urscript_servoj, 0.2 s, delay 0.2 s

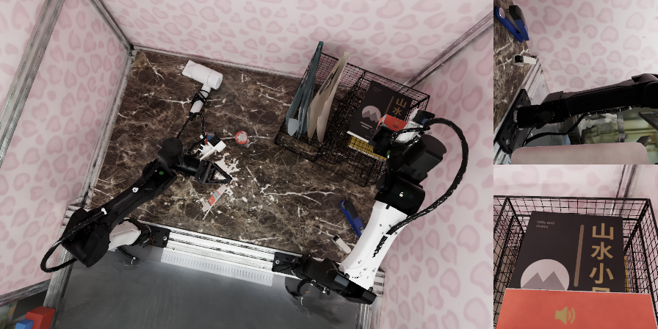R joints -18 95 106 -45 -6 -4, 459 -434 344, 80 -14 -58, -18 -98 0, 81. L joints -26 84 46 24 72 -68, 244 9 242, -15 -99 -8, -15 -5 99, 78. Camera 159 -73 1068, 17 4 -98, 20 -98 0
servoj([-0.3078, 1.6646, 1.8553, -0.7793, -0.1070, -0.0759]) # right
rq_move(40) # right
servoj([-0.4467, 1.4707, 0.8058, 0.4198, 1.2578, -1.1817]) # left
rq_move(48) # left

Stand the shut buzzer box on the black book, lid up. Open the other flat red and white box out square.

servoj([-0.2736, 1.8913, 1.9989, -0.7156, -0.0705, -0.0586]) # right
rq_move(69) # right
rq_move(78) # left
